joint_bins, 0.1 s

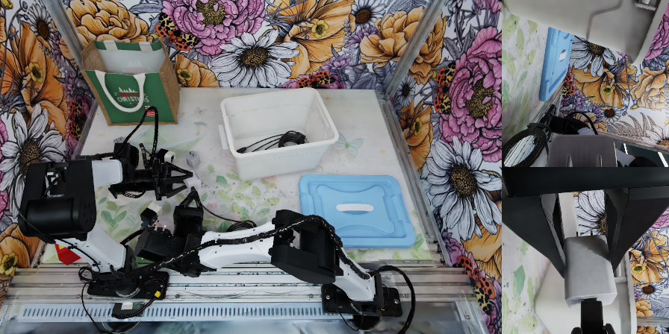R joints 84 128 88 -12 79 -33, 202 151 136, 99 3 -13, 14 -11 98, 12. L joints 10 92 38 -25 83 -22, 259 177 128, 17 -98 -11, 22 -7 97, 34. Camera -162 -7 844, 55 2 -83, 6 -100 2

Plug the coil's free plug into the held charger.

130 127 124 136 126 122 0 132 123 124 122 128 133 0
